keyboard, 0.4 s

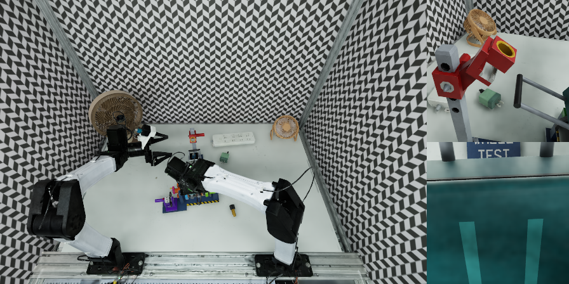R -67 714 368, -3 91 42, 99 -2 12, 82. L -195 627 499, 94 18 30, 30 0 -95, 92. Camera 871, -1 77 64, 100 1 0

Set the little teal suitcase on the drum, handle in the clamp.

R> s1 x14
